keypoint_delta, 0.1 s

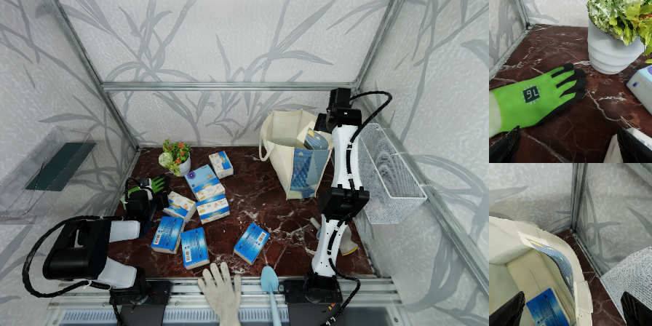R 363 542 644, 37 69 62, 88 -5 -47, 94. L -402 798 490, -15 48 86, 98 0 18, 95. Camera 881, 0 76 65, 100 0 0

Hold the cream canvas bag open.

R505516500507497507508500491 L500500500
